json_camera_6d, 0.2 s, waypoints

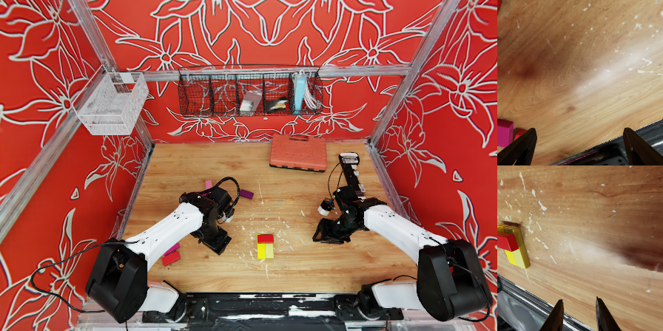R 250 262 813, -44 58 68, 90 28 34, 33. L -124 269 795, 1 65 76, 82 43 -37, 81. Camera 869, -2 -63 -78
{"right": {"position": [0.250, 0.262, 0.813], "rotation": [-0.011, -0.764, 0.645, 0.897, 0.278, 0.344], "gripper": 0.033}, "left": {"position": [-0.124, 0.269, 0.795], "rotation": [0.566, -0.629, 0.533, 0.824, 0.425, -0.373], "gripper": 0.081}}

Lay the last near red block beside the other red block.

{"right": {"position": [0.250, 0.262, 0.813], "rotation": [-0.011, -0.764, 0.646, 0.897, 0.278, 0.344], "gripper": 0.032}, "left": {"position": [-0.161, 0.270, 0.788], "rotation": [0.343, -0.728, 0.594, 0.939, 0.253, -0.233], "gripper": 0.082}}
